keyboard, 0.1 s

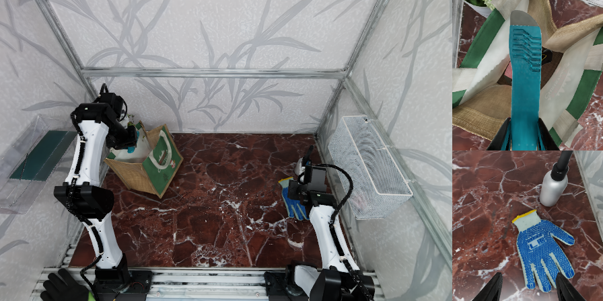R 290 764 427, 9 77 63, 99 0 -14, 58. L -368 655 549, 3 96 29, 97 -10 23, 26. Camera 929, 0 78 63, 100 0 0

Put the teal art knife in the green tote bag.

R> x1 L> f12 w3 k1 e1 x11
